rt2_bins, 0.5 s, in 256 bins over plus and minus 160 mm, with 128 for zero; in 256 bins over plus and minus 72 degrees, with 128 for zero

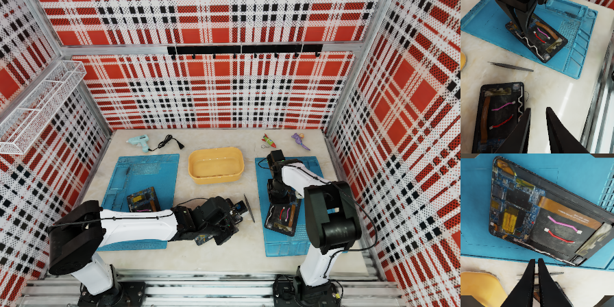R 317 -242 52, 10 1 -100, -99 -6 -10, 4. L 194 -80 87, 29 -56 -78, -89 -45 0, 22. Camera -135 -86 873, 65 2 -76, 1 -100 -2

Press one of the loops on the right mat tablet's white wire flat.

0 128 128 115 128 133 128 244 128 128 127 128 128 128 191
